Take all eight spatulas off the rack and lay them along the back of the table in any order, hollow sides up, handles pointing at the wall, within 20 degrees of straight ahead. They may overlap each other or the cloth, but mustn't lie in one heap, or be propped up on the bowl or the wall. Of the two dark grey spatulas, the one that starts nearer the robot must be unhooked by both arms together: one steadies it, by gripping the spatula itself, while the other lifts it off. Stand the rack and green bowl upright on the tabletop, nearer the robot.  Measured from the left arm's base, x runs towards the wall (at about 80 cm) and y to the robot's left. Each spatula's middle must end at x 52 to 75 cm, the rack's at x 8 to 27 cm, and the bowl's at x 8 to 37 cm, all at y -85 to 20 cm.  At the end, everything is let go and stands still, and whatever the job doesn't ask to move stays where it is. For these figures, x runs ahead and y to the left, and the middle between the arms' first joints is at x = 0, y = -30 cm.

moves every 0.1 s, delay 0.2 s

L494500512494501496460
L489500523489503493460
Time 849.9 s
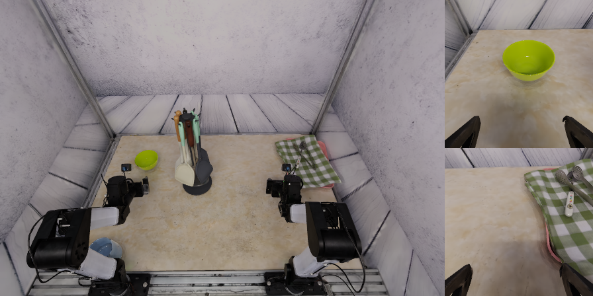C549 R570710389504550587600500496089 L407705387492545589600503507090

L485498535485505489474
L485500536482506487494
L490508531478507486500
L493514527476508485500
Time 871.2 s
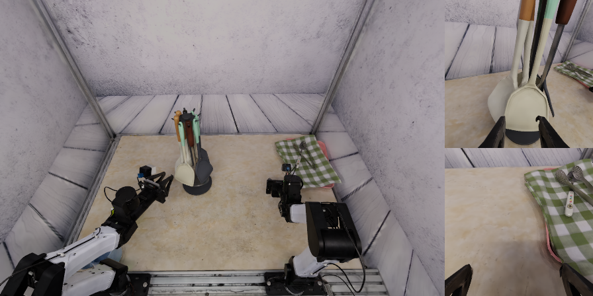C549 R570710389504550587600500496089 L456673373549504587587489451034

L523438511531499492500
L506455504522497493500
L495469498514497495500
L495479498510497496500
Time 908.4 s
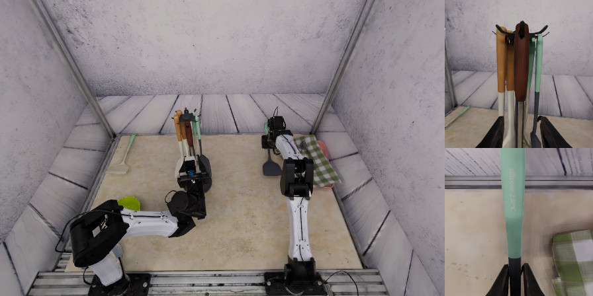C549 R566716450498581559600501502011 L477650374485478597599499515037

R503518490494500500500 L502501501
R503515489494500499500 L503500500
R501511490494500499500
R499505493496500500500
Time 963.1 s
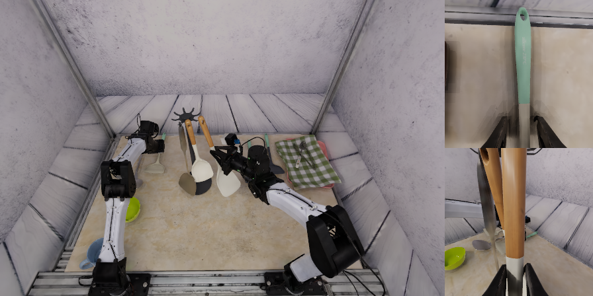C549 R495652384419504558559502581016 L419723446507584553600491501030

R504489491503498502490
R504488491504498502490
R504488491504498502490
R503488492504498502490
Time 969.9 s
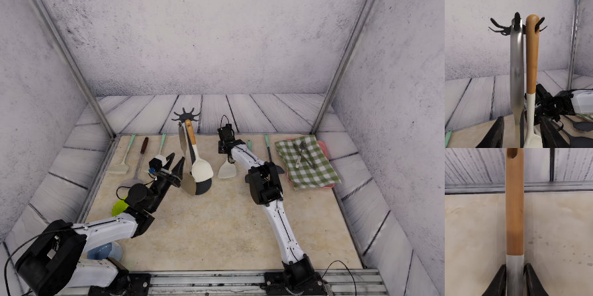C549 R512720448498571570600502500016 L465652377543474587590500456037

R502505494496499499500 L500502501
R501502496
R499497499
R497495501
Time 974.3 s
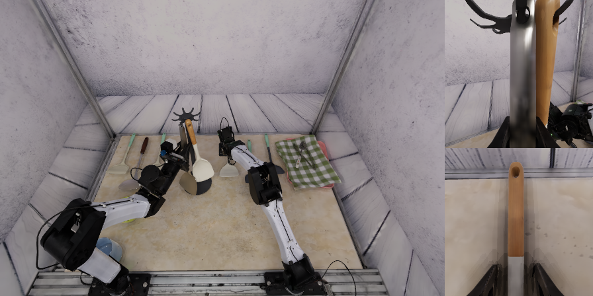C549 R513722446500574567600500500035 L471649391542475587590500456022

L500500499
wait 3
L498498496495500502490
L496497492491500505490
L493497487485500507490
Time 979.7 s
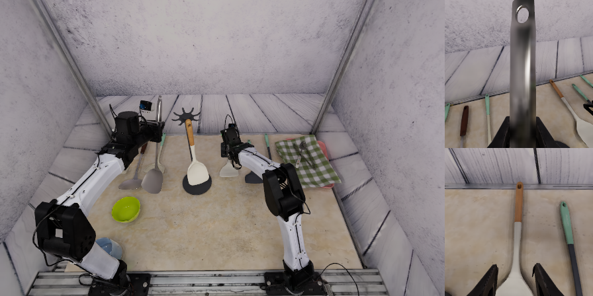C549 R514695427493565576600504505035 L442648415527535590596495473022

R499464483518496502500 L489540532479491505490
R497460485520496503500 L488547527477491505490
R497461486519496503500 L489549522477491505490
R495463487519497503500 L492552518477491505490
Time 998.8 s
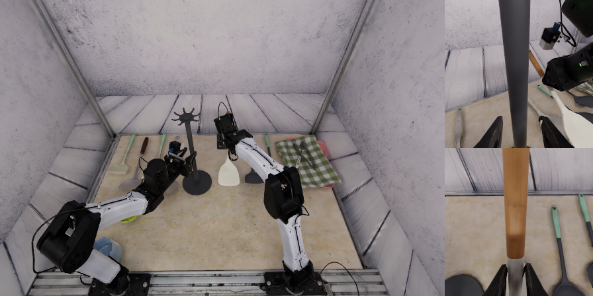C549 R512681423499570571600500501016 L473665394548505587588500452040

L504490512
L504491512
L503491509
L501490506
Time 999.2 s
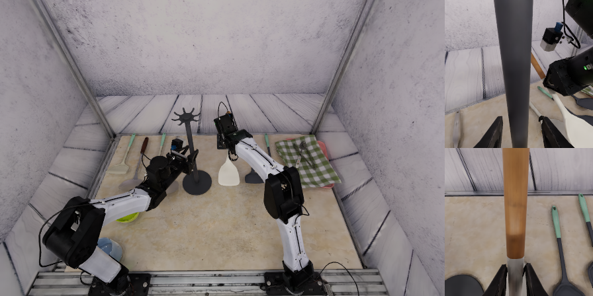C549 R511681423499570571600500501016 L475665397548505587588500452040

L500490505502500498500
L500489504502500498500
L500489504502500498500
L500489504502500498500
L500491504
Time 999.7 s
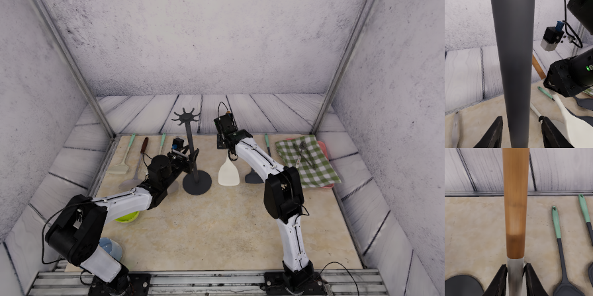C549 R511681423499570571600500501016 L475665398548505587588500452040

L499495503
hold
hold
hold
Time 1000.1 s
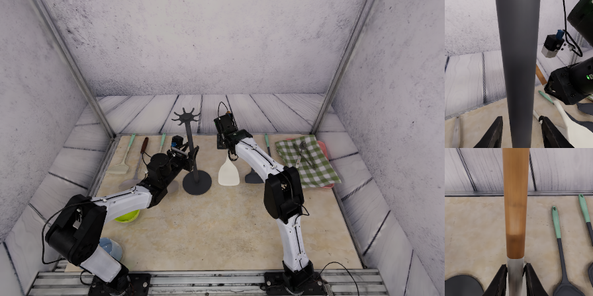C549 R511681423499570571600500501016 L475662399548503588588500452040

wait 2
L501501500500500500460
L501501500500500500460
L500500500500500500482
L500500500500500500482
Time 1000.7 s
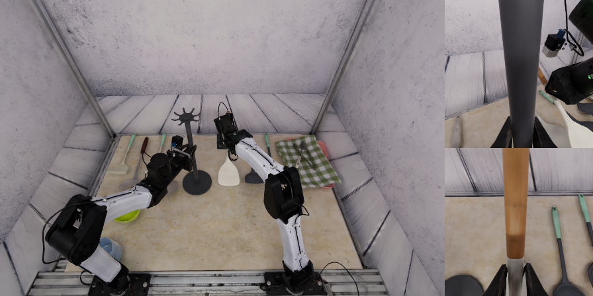C549 R511681423499570571600500501016 L475663399548503588588499452019

L501500500500500500482
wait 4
L500494497
L500488494
L500483489
L499479483501501501490
L498478473501503500490
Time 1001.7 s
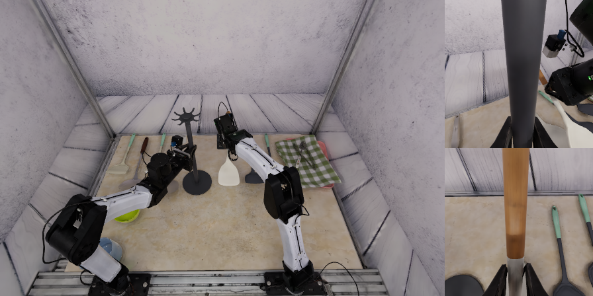C549 R511681423499570571600500501016 L475663399548503588588499452019

L499478466502504500490
L498478459504505498490
L499479457505506498490
R487502501 L499479457506506497490
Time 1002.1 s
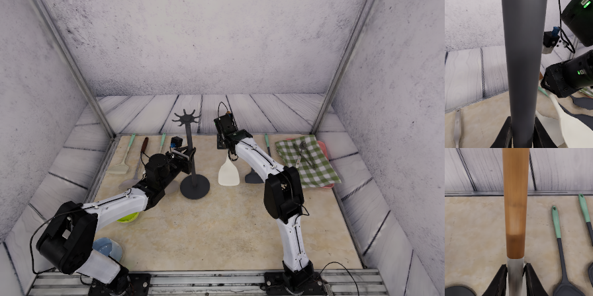C549 R511681423499570571600500501016 L474662392549508587587499451019

R473505502 L500479458506506497490
R463507504 L500479458506507496490
R456508502 L500479457506507496490
R456509500 L499479457506507496490
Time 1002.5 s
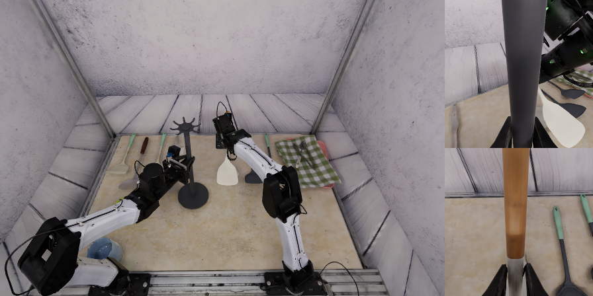C549 R507682425498570572600502501016 L475662381554509584584499446019

R460508500 L500479458506507496490
R467513502499502497500 L500479458506507496490
R472520502499503497500 L499479459506506495490
R483532502498503496500 L498479459506506495490
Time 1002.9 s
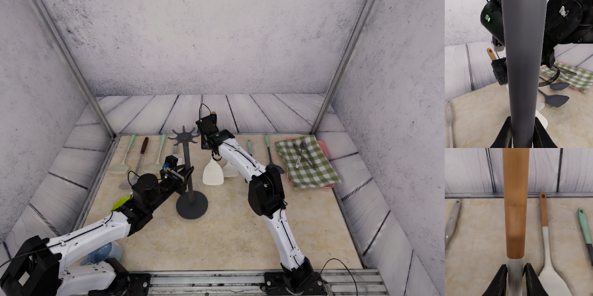C549 R491684427495569573600504503016 L475662369559510580580500441019

R492539504498503496500 L497479461506506495490
R499541506499502496500 L497481464506505495490
R501541510500502498500 L496482468507504494490
R500542512 L496485474506502494490
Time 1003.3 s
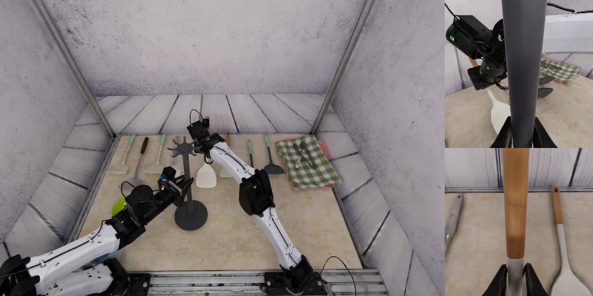C549 R486694427498571571600501502016 L476662357565510575575500434019

R499542514 L496488479506501494490
R500540515 L496491485506500494490
R500536514 L496493489505500495490
R500531511 L496495492505500495490
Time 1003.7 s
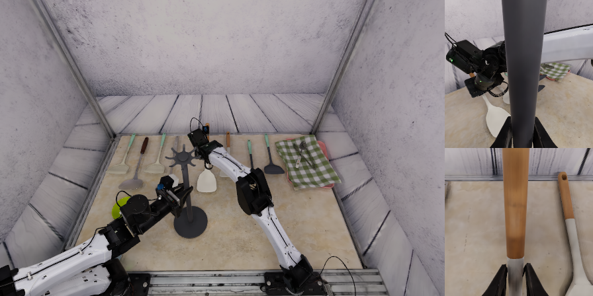C549 R486707430498571570600501502016 L476662350567508574574500433019

R499524508 L497494494504500496490
R500523506 L497496494503500496490
R500523506 L498497494503500496490
R500523505 L498498493503501496490
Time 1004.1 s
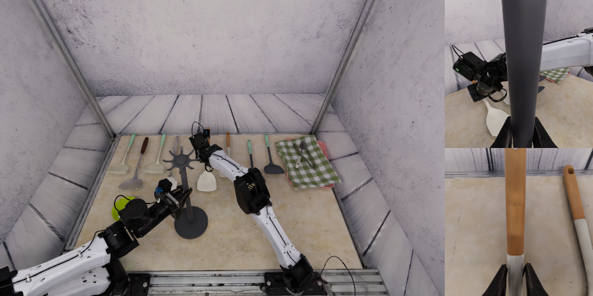C549 R486712432498570571600502501016 L476662349567506574574500433019

R501524505 L498499493503501497490
R501524504 L498499494502501498490
R501524503 L498500494
R501524503 L498501494
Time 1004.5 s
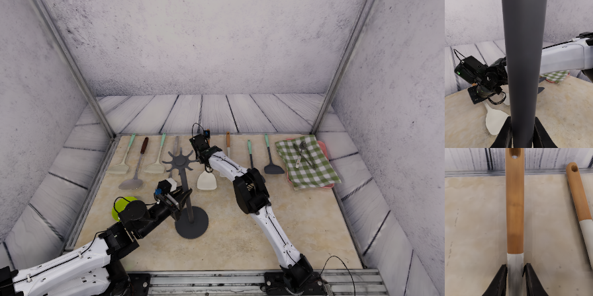C549 R485715433498569572600502501016 L476662349567505574574500433019

R502524503 L498502494
R502521502 L498502494
R502518501499499497500 L498501495
R502515500499499497500 L498501495
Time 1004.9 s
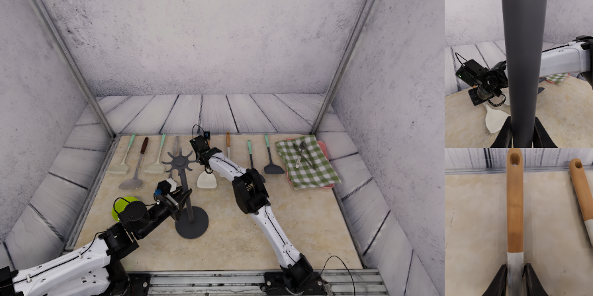C549 R485718434498569572600503501016 L475662349567504574574500433019

R502515500499499497500 L498501495
R502515500498500497500 L498501495
R503514500498500497500 L499501495
R503513500498500497500 L500501497
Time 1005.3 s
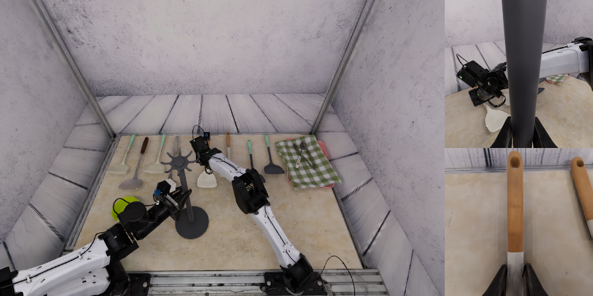C549 R485718434498569573600502501016 L475662348567503575575500433019

R503509499 L501501498
R502506498
R503504498 L501501499
R503503498
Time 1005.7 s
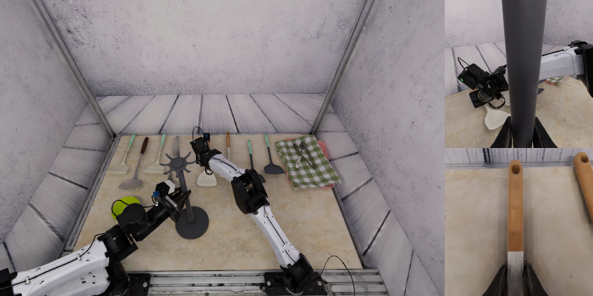C549 R485721435498569572600502501016 L475662348567502574574500433019

R503502498
R503502498
R503502498
R502501498
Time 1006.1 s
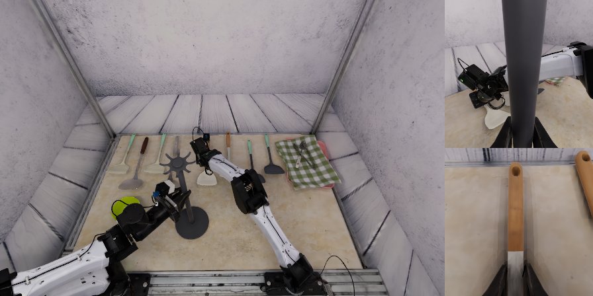C549 R485721435498569572600501501016 L475662348567502574574500433019

hold
hold
R499498500
R499498501
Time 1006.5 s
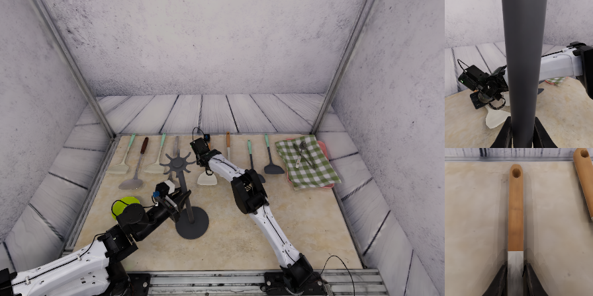C549 R486722434500570571600499501016 L475662348567502574574500433019

R499498501
R499498501
R499498501
R499498501
R499498501
R499498501501500501520 L500501500500500500527
R499498501501500501520 L500501500500500500527
R499498501501500501512 L500501500500499500522
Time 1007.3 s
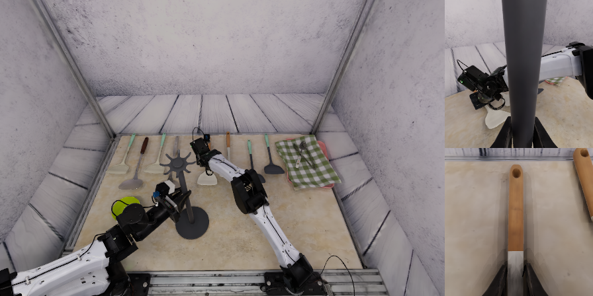C549 R486722434500570571600499501022 L475662347567502574574500433022

R499498501 L498500502
R499498501 L497500503
R499498501 L496500504
R499498500 L497500504
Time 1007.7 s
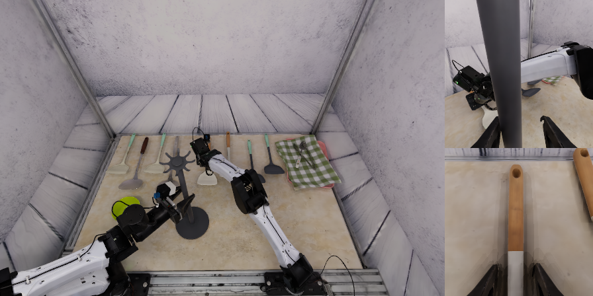C549 R486722434500570571600499501035 L476662346569502572572500431043

L497500503
R500484495 L494500497
R499467491 L490500492
R498462491 L490501491
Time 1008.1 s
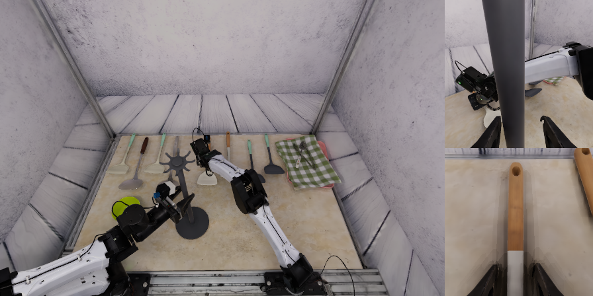C549 R486723434500571571600499501035 L475662347568502574574500432043

R500449487 L490504489
R502440484 L491509489498501503500
R502446483 L493511490497501503500
R506447479 L492509489497501503500
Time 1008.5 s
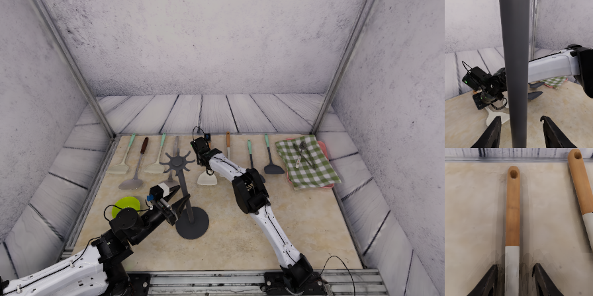C549 R488717431501571570600498501035 L472660344567499574574499433043

R511453473 L492509488497501503500
R513460473 L492511489497501503500
R516458474 L492513489497500504500
R517457475503500502500 L492513490496500504500
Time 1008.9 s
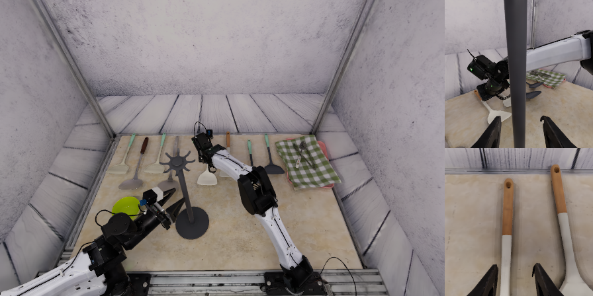C549 R492707425501572570600498501035 L468658340567496574574499433043

R519461475502500502500 L492511490497500504500
R511465485504500503500 L494510494497500504500
R508467489504499503500 L495511495497500504500
R508473489503499503500 L496512495497500504500
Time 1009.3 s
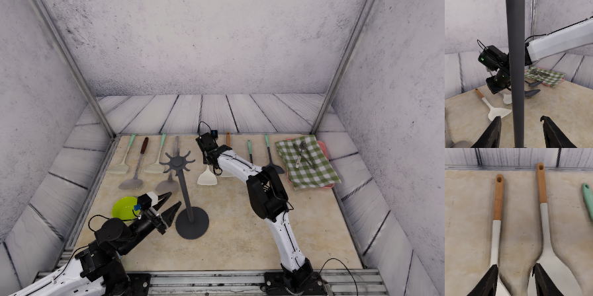C549 R497699417501572569600498501035 L466659337567497574574499433043

R510476488502499502500 L496509494497501503500
R509474490503500503500 L497508495498501503500
R506473492503499503500 L497508496498500503500
R504475493503499503500 L498507496498500502500
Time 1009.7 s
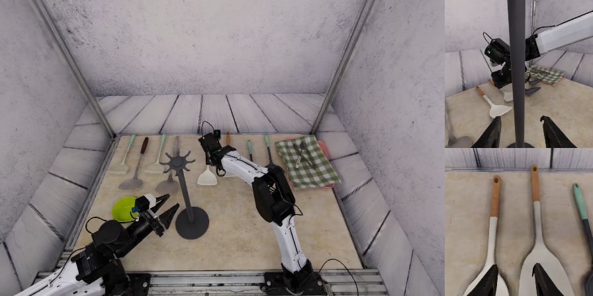C549 R501696414502572569600498500035 L465660336567498574574499433043

R504477493503499503500 L498507496
R504479493502499502500 L498507496
R505479493502499502500 L497507497
R503479494502499502500 L498506497
